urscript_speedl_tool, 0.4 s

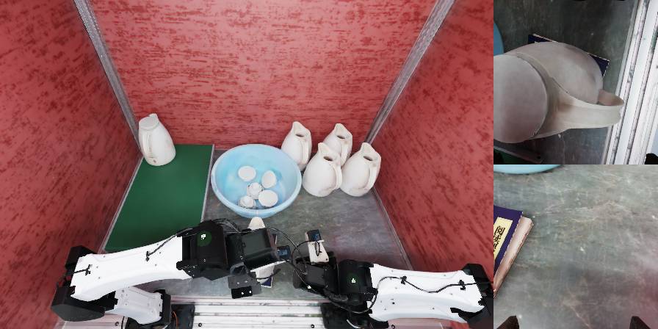R 224 742 272, -6 72 69, 98 -9 18, 67. L 27 609 207, 31 91 29, 16 25 -95, 89. Camera 867, 2 74 67, 100 -3 0

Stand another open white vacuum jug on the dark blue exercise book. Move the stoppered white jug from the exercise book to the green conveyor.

speedl(in_tool([0.076, 0.113, 0.015, -0.06, -0.01, 0.03]), a=5) # right
rq_move(61) # right
speedl(in_tool([-0.013, 0.029, -0.004, 0.15, 0.08, -0.46]), a=5) # left
rq_move(0) # left
